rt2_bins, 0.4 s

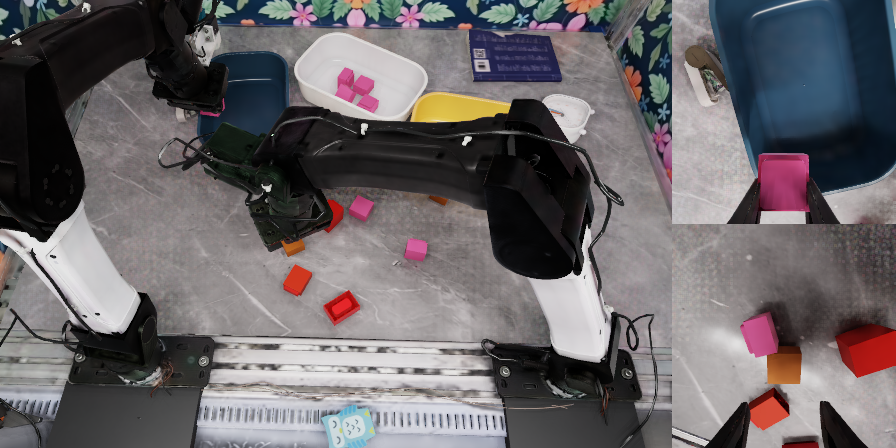R 187 98 73, 14 8 -99, 47 -88 0, 51. L 395 248 125, 32 -4 -95, -14 -99 0, 31. Camera -133 20 693, 48 2 -88, 3 -100 0

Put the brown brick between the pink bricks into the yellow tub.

0 128 128 127 128 128 128 117 128 128 128 128 128 128 206
